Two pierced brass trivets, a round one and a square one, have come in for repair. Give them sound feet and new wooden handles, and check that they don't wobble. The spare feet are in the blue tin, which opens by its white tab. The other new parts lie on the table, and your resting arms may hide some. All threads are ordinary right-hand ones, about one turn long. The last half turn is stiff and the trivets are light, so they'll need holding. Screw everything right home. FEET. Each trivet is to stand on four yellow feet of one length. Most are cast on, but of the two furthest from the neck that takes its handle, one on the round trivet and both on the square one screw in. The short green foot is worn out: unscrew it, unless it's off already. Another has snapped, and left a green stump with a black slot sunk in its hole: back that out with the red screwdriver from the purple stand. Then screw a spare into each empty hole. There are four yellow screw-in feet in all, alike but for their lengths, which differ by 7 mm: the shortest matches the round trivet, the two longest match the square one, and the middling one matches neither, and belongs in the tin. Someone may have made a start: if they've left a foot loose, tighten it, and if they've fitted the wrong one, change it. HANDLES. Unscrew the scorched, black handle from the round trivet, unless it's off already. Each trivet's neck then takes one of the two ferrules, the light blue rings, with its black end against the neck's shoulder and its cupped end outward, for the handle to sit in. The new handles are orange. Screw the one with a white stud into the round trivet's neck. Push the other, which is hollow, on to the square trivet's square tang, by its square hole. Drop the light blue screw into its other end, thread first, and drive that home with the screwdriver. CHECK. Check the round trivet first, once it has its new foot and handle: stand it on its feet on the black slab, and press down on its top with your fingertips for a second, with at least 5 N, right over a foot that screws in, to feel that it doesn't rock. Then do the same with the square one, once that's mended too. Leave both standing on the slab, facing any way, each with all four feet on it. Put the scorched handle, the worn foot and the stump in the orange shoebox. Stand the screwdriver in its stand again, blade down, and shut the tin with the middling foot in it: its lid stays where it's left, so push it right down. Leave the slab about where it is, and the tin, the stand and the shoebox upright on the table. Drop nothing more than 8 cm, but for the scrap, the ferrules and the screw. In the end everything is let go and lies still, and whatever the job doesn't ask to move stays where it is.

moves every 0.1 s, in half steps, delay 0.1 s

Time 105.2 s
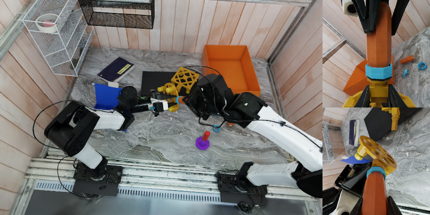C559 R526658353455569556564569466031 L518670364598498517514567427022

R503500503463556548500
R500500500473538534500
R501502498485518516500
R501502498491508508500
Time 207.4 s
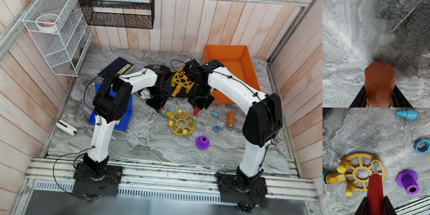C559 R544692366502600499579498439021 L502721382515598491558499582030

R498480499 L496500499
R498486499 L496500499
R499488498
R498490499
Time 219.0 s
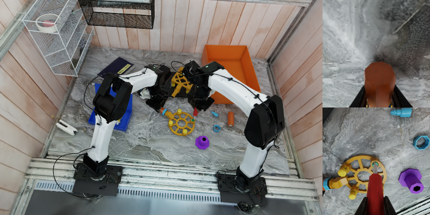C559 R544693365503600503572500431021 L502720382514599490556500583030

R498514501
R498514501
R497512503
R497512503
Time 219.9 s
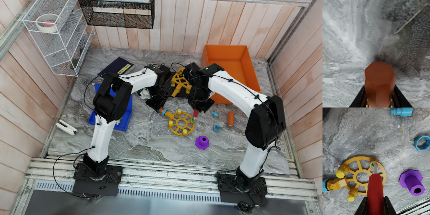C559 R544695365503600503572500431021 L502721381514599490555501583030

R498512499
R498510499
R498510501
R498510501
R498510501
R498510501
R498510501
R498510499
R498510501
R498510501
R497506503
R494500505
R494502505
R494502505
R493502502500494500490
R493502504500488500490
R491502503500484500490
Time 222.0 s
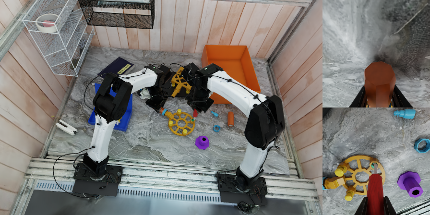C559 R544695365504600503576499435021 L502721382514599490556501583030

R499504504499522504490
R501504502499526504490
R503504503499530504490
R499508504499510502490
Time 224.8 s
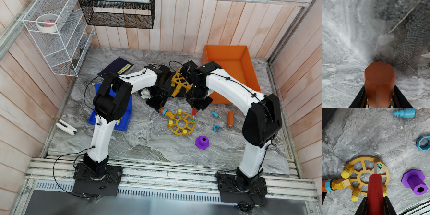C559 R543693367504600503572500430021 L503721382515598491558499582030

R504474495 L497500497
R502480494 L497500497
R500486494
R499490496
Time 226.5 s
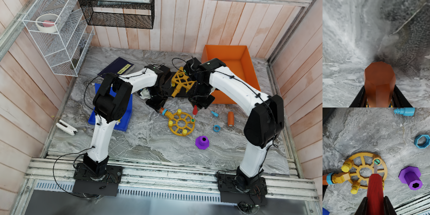C559 R543691366499600501574501433021 L502721382514599490556501583030

R499516496
R499516496
R501516496
R501512496
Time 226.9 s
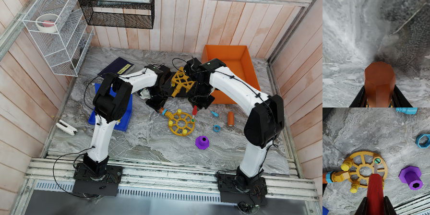C559 R543692365498600499575501434021 L502721382514599490556501583030

R500508500
R500504500
hold
hold
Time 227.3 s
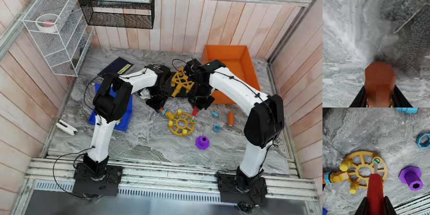C559 R543692365498600499575501434021 L502721382514599490556501583030

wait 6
R502506499
R504510499
R504510499
R502506501
R499506502
R499508502
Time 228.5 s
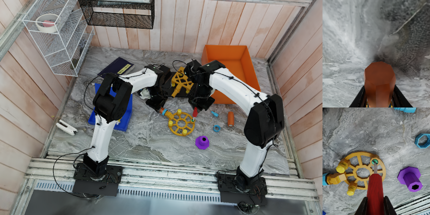C559 R543694365499600498575500434021 L502721382514599490556501583030

R499510502
R499510504
R499512504
R499514504
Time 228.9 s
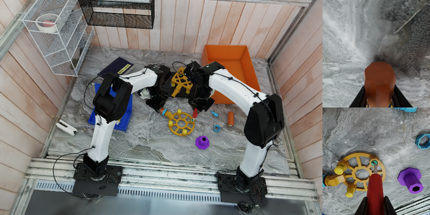C559 R543695365499600498575500434021 L502721381514599490556501583030

R499514502
R499512502
R499512502
R499512502
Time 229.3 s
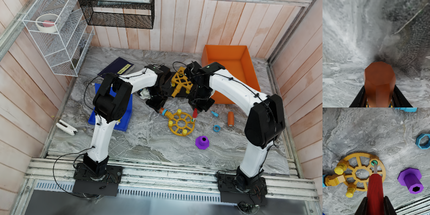C559 R544695365498600498575500434021 L502721381514599490556501583030

R499512502
R499512502
R499512502
R499512502
R499512502
R499512502
R499512502
R499512502
R499512502
R499508504
R498502508
R498502508
R496502505
R496502507499494498490
R494504507501488498490
R492504506501482498490
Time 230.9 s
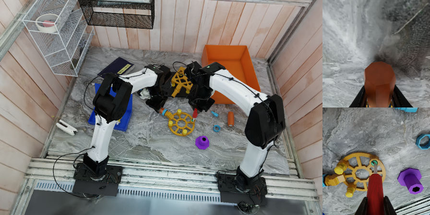C559 R544695365498600498576500435021 L502721381514599490556501583030

R490504505501480498490
R494504507501492498490
R498504508501506498490
R502504509498516499490
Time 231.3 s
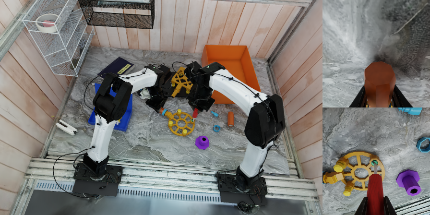C559 R544695365498600498579500439021 L502721381514599490556501583030

R502504507500524500490
R502506507500528500490
R505506506500530500490
R500508506500512500490
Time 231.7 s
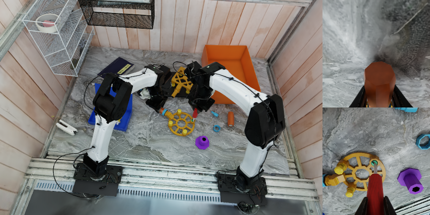C559 R544695365498600498573500432021 L502721381514599490556501583030

R496512505501492498490
R496512505501488498490
R496512505501490498490
R496512505
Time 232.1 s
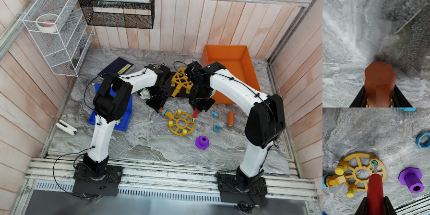C559 R544695365498600498574500433021 L502721381514599490556501583030

R496512505
R496512505
R498512506
R498512506
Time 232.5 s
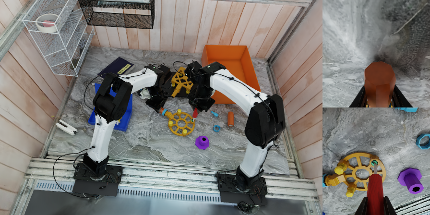C559 R544695365498600498575500434021 L502721381514599490556501583030

R498512506
R498512506
R498512506
R498512506
R498512506
R498512506
R498498508
R498486506
R498474508
R498462506
R500462506
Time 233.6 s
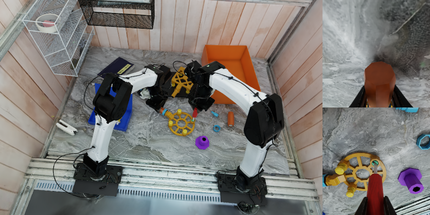C559 R543695366498600498575500434021 L502721382514599490557500582030

R502466501
R506474495
R506478493
R504478493
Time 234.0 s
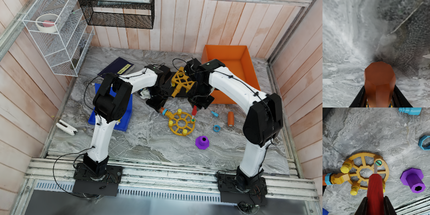C559 R543693367497600499575501434021 L502721382514598490557500582030

R504478495
R503480497
R505486497
R505492497
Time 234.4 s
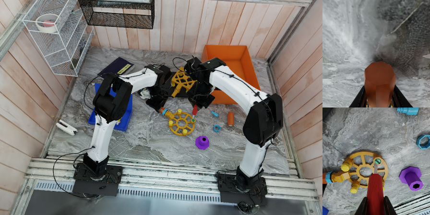C559 R543691366498600498575501434021 L502721382514598490557500582030

R502494499
R500494500
R499494502
R499496502
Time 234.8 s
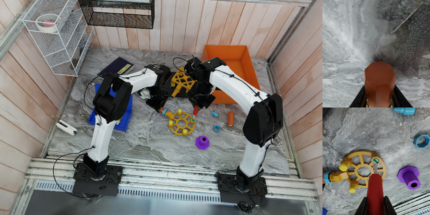C559 R544691366499600498575500434021 L502721382514599490556500583030

R499496502
R499496502
R499496502
R498496501
R498496501
R499496502
R499496502
R498502499510506493490
R497508497517512486490
R497512497514512487490
R499514496507508490490
R504514501504506495490
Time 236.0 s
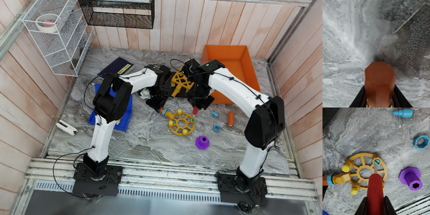C559 R543690366503600505573501432021 L502721382514599490556500583030

R504514501501504496490
R503514497
R503514497
R504512495
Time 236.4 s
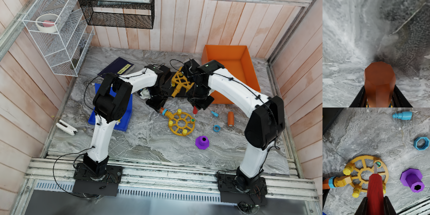C559 R543691366504600506572501430021 L502721382514599490556500583030

R501508496
R499502498
hold
hold
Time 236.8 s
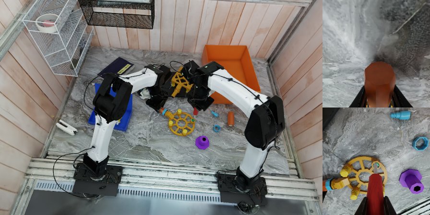C559 R543692366505600506572501430021 L502721382514599490556500583030

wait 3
R498504499
R499508498
R499508498
R501506498
R500506500
R500510500
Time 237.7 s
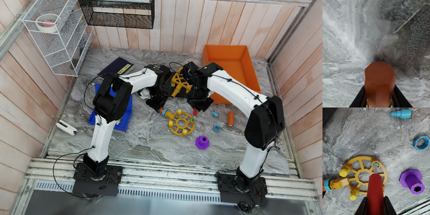C559 R543693366505600506572501430021 L502721382514599490556500583030

R500514500
R499514502
R499514502
R499516502
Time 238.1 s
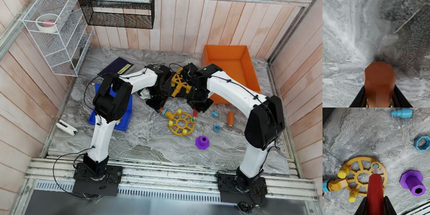C559 R543695365505600505572500431021 L502721382514599490556500583030

R499512502
R500512500
R502510501
R502512499
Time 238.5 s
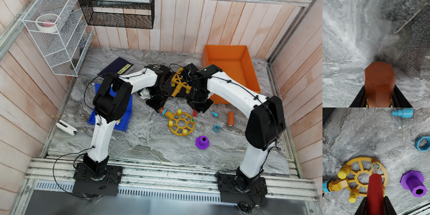C559 R543695365504600506572501431021 L502721381514599490556501583030

R502512499
R502512499
R502512499
R502510499
R502510499
R502510499
R502510499
R502510499
R502510499
R500506500
R499500502
hold
R499500504
R496500505499494498490
R494500507499488498490
R492502506499482498490
R490502505499478498490
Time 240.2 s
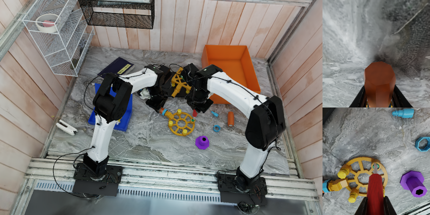C559 R543695365504600506574501432021 L502721381514599490556501583030

R494502505500490500490
R496502505500504500490
R499502504500514500490
R501502504500520500490
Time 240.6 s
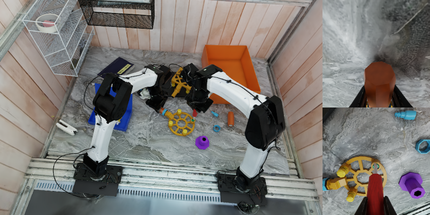C559 R543695365504600506575501433021 L502721381514599490556501583030

R503502505500526500490
R505502506500528500490
R501506504500510500490
R494510505498490499490
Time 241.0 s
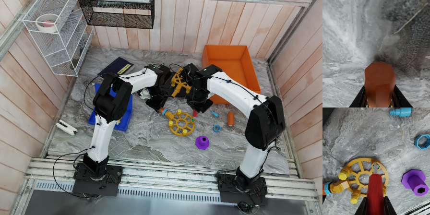C559 R543695365505600506568501426021 L502721381514599490556501583030

R494510505498486499490
R497510503498488499490
R497510503498492499490
R498510501499494498490
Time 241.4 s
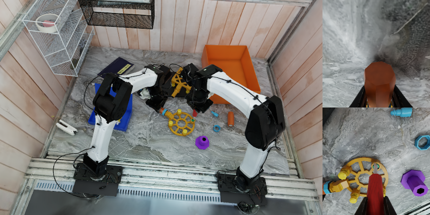C559 R543695365505600506571501429021 L502721381514599490556501583030

R499510502
R499510502
R499510502
R499510502
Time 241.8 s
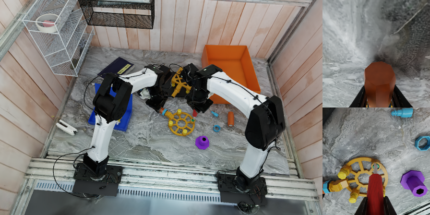C559 R543695365505600506571501430021 L502721381514599490556501583030

R499510502
R499510502
R499510502
R499510502
R499508502
R499496502
R499484502
R499472502
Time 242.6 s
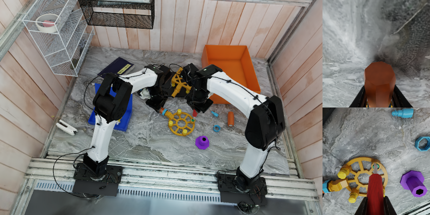C559 R543695365505600506572500431021 L502721382514599490556501583030

R499460502
R499462502
R500464500
R503468497 L497500495
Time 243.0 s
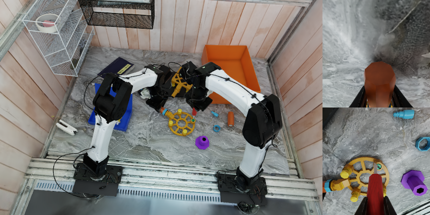C559 R542694367505600505572500431021 L503720382515598491557499582030

R503470497 L497500495
R502470499 L497500495
R501470498 L497500495
R501474498 L497500495
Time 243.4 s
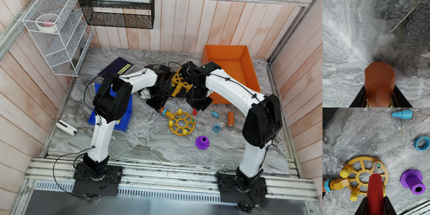C559 R543692366506600505572499431021 L503720382515598491557499582030

R501480496 L497500495
R501486496 L497500497
R501488498 L497500497
R498488499 L499500498
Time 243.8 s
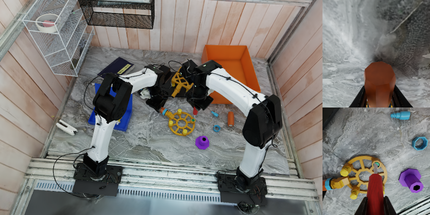C559 R543691366506600504572498431021 L502721382514598490556500583030

R498488501
R498492501
R498496501
hold
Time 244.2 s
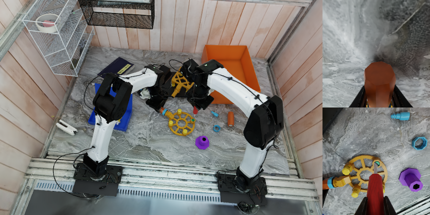C559 R543690366505600506572500431021 L502721382514598490556500583030

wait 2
R501512498489482509490
R503520497477464516490
R501520496478466517490
R501520496482476511490
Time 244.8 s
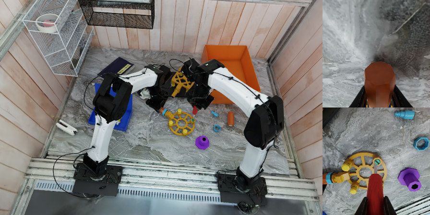C559 R543690366500600502578501438021 L502721382514599490556500583030

R493520494488486507490
R492520493489492503490
R493520494489494503490
R495520494489496501490
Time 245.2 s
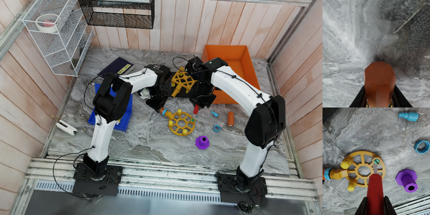C559 R544690366498600500581502442021 L502721382514599490556501583030

R497518497491498502490
R499512498
R500504500
hold
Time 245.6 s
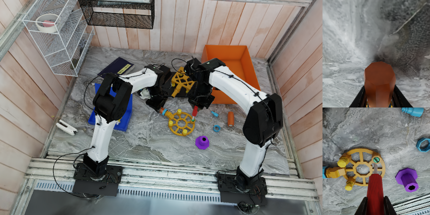C559 R543692365497600496582500443021 L502721382514599490556501583030

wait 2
R504506501
R506510502
R506510502
R504510501
R504514499
R504518499
R504522501
R501522502
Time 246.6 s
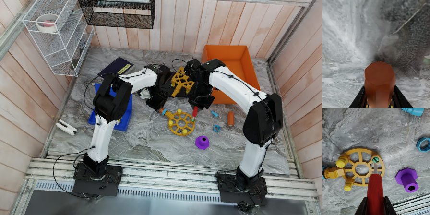C559 R543693365497600495582500443021 L502720382514599490556501583030

R501522504
R501522502
R501518502
R503514503
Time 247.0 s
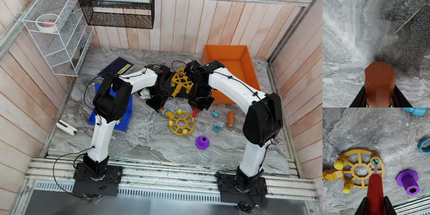C559 R543695365497600496582500443021 L502720382514599490556501583030

R503514503
R504514501
R504514501
R504514501
R504514499
R504512499
R504512499
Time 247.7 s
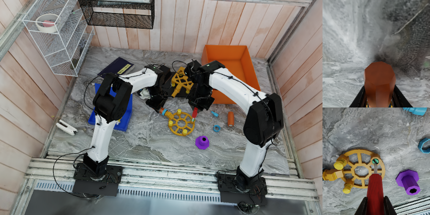C559 R543695365497600496582500443021 L502720381513599490556501583030

R504512499
R504512499
R502512499
R504512499
R501508502
R501502504
R501502504
R500502506
R498502508500494500490
R496504507501488498490
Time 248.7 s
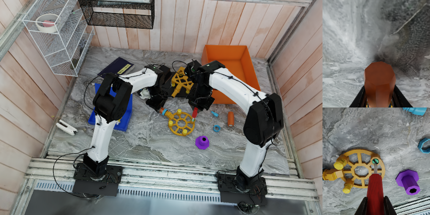C559 R543695365497600496582500443021 L502720382514599490556501583030

R494504507502484499490
R494504505502482499490
R496504505502494501490
R500504506500506500490
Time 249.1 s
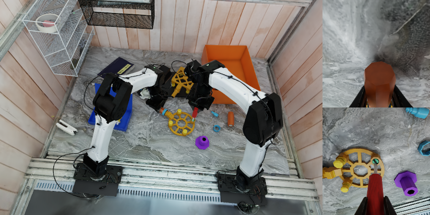C559 R543695365497600495586500449021 L502720382514599490556501583030

R503506505500516500490
R503506505500524500490
R505506506500528500490
R507506504500532500490
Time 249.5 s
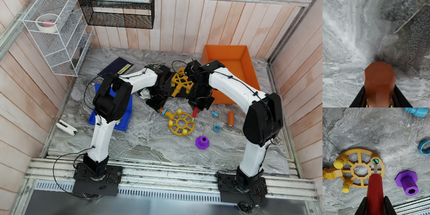C559 R543695365496600495582500443021 L502720382514599490556501583030

R503510503501512498490
R499512502502494499490
R499512502503490497490
R499512502503490497490
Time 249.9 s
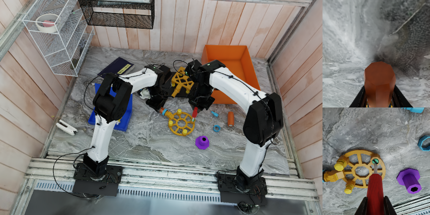C559 R543695365496600495580500441021 L502720382514599490556501583030

R501512504503494497490
R503512505
R503512505
R503512505
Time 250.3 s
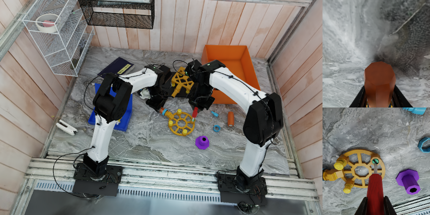C559 R543695365496600495582500442021 L502720382514599490556501583030

R503512505
R503512505
R503512505
R503512505
R503512505
R503512505
R503512505
R503500505
R503488505
R503474505
R503462505
R501464504
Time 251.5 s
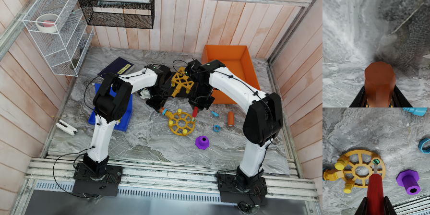C559 R543694366496600496582501442021 L502720382514599491557500582030

R504470499 L497502497
R506480493 L497502495
R506482495 L497502497
R503482497 L497502497
